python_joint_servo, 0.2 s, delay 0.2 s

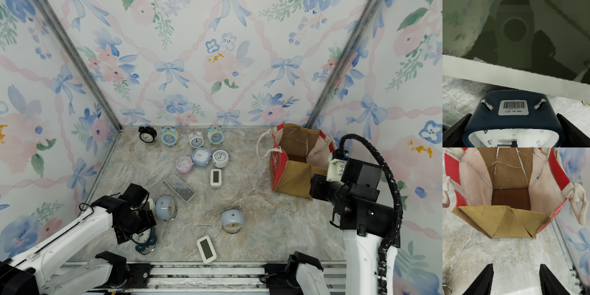R joints -19 49 65 -62 -4 -3, 229 -372 273, 67 -17 -72, -24 -97 0, 50. L joints -16 65 33 -57 0 -47, 143 264 38, 0 0 -100, 51 -86 0, 88. Camera -46 -48 796, 63 0 -78, 0 -100 0
right.servo_j([-0.331, 0.863, 1.135, -1.075, -0.067, -0.060])
right.gripper.move(0.050)
left.servo_j([-0.281, 1.135, 0.568, -0.991, -0.004, -0.815])
left.gripper.move(0.088)

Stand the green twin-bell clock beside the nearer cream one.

left.servo_j([-0.356, 1.049, 0.645, -1.157, -0.003, -0.888])
left.gripper.move(0.066)
